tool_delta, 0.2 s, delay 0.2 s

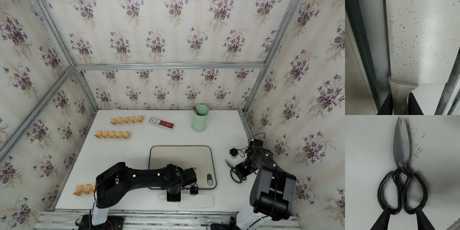R 356 873 362, -4 100 8, 89 0 46, 35. L -11 892 258, -1 100 0, -2 0 -100, 19. Camera 916, -1 74 67, 100 2 0

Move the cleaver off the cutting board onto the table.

R500500500500500500499 L500499504500500498481
